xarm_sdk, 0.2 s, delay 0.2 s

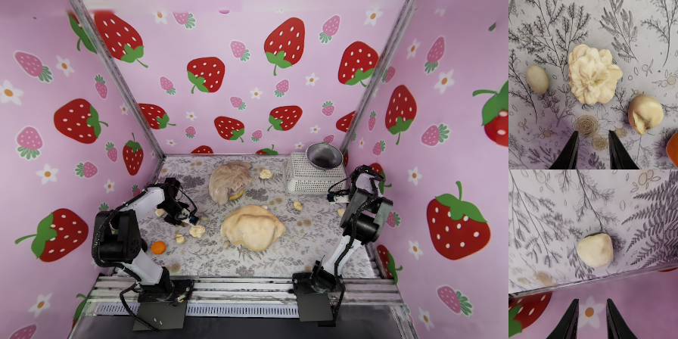R 285 -527 78, -4 -19 -98, 95 -31 3, 28. L 267 265 64, -9 -16 -98, -89 46 0, 29. Camera -133 -60 899, 64 -1 -77, -4 -100 -2
right.set_servo_cartesian([285.5, -527.3, 77.9, 178.5, 11.0, 71.5])
right.set_gripper_position(252)
left.set_servo_cartesian([267.0, 265.4, 64.0, 179.8, -10.4, -117.6])
left.set_gripper_position(268)

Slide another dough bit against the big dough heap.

right.set_servo_cartesian([291.4, -537.3, 64.0, 179.7, 10.3, 74.2])
right.set_gripper_position(246)
left.set_servo_cartesian([267.5, 265.4, 63.9, 179.9, -10.3, -117.6])
left.set_gripper_position(275)
